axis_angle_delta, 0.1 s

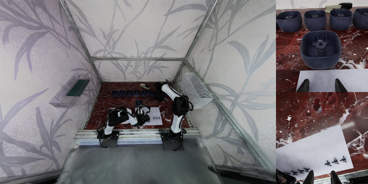R 323 -183 126, -14 5 -99, -34 -94 0, 22. L 263 10 54, 94 5 -35, 4 -100 -3, 38. Camera -140 32 867, 63 0 -78, 3 -100 2

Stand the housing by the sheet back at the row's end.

right rotation: 0.01 -0.59 -0.81 0.1; gripper: 2.2
left position: 0.2 0.2 1.0; rotation: -0.11 -0.78 0.61 4.0; gripper: 3.7
